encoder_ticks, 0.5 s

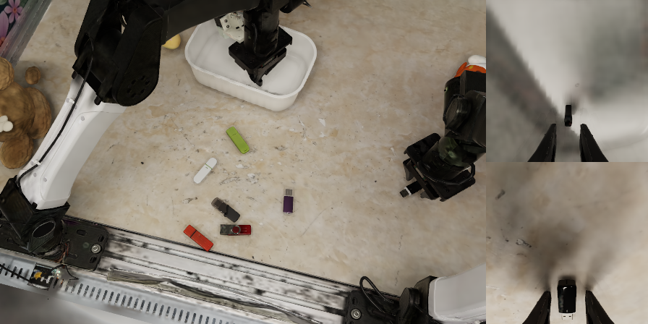R joints 1 92 47 -44 -1 49, 248 -304 17, 0 0 -100, -74 -67 0, 33. L joints -35 142 126 -73 1 -91, 400 28 40, 0 -1 -100, 82 -57 1, 24. Camera -90 -55 733, 39 9 -92, 24 -97 0
2058,3089,2586,1550,2041,2604,33,1655,3660,3482,1220,2064,1017,24

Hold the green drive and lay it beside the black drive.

2274,3023,2646,1477,2056,2548,37,1662,3404,3276,1305,2086,1058,42
